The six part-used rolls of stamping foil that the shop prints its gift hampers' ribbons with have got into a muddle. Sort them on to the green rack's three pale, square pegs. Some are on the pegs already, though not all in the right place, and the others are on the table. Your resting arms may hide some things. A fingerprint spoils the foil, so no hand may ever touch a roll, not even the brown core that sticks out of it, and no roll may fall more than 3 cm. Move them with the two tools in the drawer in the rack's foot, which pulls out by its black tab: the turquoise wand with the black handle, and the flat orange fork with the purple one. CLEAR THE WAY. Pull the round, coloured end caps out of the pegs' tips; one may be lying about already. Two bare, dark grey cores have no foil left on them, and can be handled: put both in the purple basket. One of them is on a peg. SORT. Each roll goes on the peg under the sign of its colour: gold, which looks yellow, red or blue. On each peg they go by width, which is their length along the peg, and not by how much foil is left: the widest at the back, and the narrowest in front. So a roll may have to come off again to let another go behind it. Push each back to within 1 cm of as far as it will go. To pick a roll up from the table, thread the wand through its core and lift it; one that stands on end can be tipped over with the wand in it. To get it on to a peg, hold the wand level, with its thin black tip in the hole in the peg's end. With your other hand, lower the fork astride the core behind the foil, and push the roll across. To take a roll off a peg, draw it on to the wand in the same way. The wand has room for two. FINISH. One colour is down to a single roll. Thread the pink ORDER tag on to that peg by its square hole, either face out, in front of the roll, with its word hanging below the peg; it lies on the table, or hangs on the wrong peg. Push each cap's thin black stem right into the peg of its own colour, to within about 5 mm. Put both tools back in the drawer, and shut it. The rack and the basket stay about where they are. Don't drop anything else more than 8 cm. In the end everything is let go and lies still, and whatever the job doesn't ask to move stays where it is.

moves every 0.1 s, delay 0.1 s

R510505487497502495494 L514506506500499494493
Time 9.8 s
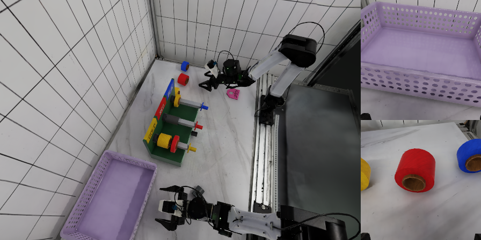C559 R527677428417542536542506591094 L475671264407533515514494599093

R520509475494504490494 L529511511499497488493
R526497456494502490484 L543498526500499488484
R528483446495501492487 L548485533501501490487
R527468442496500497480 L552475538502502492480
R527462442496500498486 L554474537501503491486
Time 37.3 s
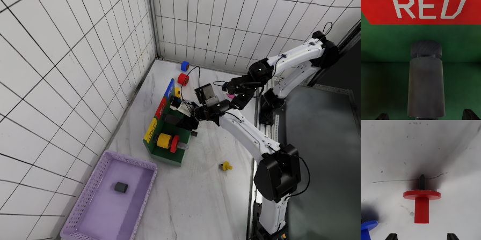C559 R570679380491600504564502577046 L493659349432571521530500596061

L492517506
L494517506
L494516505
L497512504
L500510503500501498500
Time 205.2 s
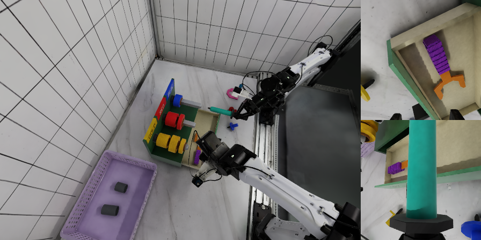C559 R561664356426555462520573565025 L528669306491594532432471567040

L525503490486544516506
L525503490486545516500
L524503491486545516506
L523504491486544515500
L521503491487543515500
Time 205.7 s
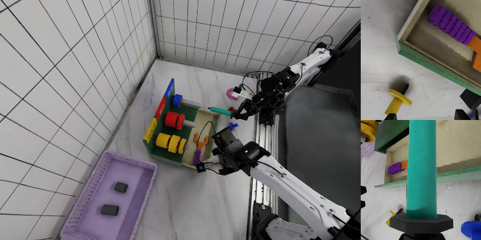C559 R561664356426555462520573565025 L538671305490597523483475595049

L519503491487542515500
L520503491487543515500
L521503492487545515500
L520504495489541513500
L517504498491537512500
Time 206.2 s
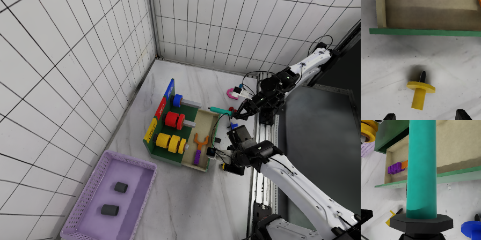C559 R561664356426555462520573565025 L547673304486598516538490592049

L510511500493526510500
L505519502495519507500
L501521500497510505500
L499520500498506504500
L498512501499503503500
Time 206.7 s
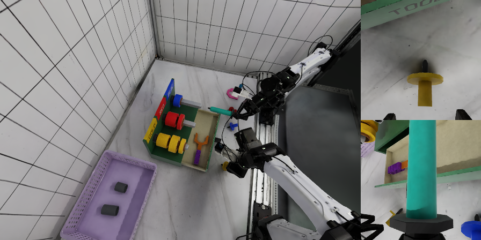C559 R561664356426555462520573565025 L551681302485598511559499581049

L496505503501501502500
L496501504
L497500503
hold
hold
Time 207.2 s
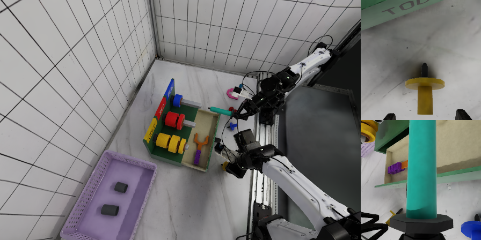C559 R561664356426555462520573565025 L551682303485598513560499580049

hold
L499507503501501501500
L500514505501502501500
L500518504
L500518504
L500515503
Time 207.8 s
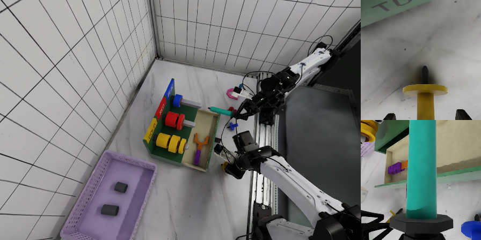C559 R561664356426555462520573565025 L551686303485598512560499580049

L501514502501501501500
L500509502
L499504503
L499501503
L499500502
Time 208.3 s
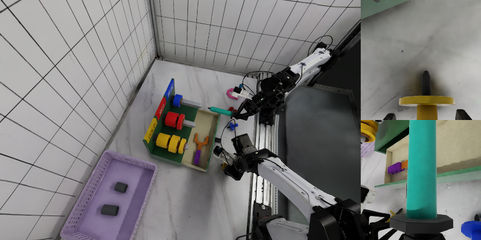C559 R561664356426555462520573565025 L551690302485598513561499579049

hold
hold
hold
L500501500499501501460
L500500500499500501460
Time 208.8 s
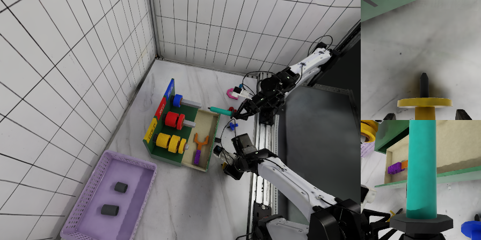C559 R561664356426555462520573565025 L551690303484598513561499579040

L500500500499500501469
L500500500499500500485
L499500500499500500485
L499500500499500500485
hold
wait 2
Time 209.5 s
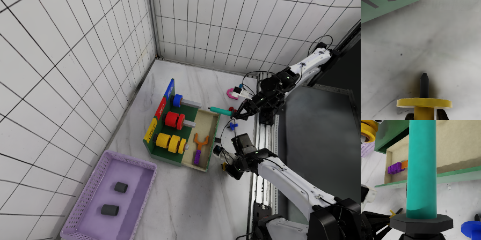C559 R561664356426555462520573565025 L551690303484598513561500579015

hold
hold
hold
L499481500502499502490
L496462500503498503490
L487449506508495510490
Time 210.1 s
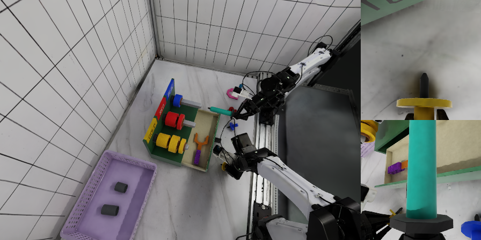C559 R561664356426555462520573565025 L550688303483598511561501579015

L478444512513492516490
L469450511518488524490
L462456511521485530490
L453457512523481533490
L446457513525478535490
